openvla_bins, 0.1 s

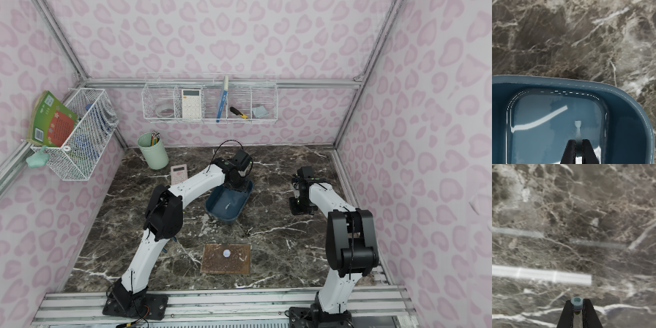R 218 195 924, -1 50 87, 99 -12 8, 9. L -24 100 981, 18 33 93, 94 23 -26, 8. Camera 877, 0 -64 -76

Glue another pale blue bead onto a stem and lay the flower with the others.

125 127 122 135 121 107 0 123 139 114 125 131 141 0
